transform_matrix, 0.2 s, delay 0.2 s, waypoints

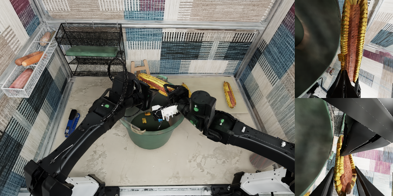R 308 0 351, 85 51 -16, 8 18 98, 47. L 315 49 342, 60 -70 -38, 43 -12 90, 0. Camera -147 94 885, 62 -2 -79, -2 -100 1
right matrix: -0.528 0.081 0.845 0.308 0.842 0.179 0.509 0.000 -0.110 0.981 -0.162 0.351; gripper: 0.047
left matrix: 0.677 0.426 0.600 0.315 0.701 -0.125 -0.702 0.049 -0.224 0.896 -0.383 0.342; gripper: 0.000

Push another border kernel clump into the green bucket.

right matrix: -0.511 0.090 0.855 0.310 0.852 0.183 0.490 -0.002 -0.112 0.979 -0.170 0.348; gripper: 0.003
left matrix: 0.693 0.382 0.611 0.313 0.685 -0.086 -0.724 0.043 -0.224 0.920 -0.321 0.356
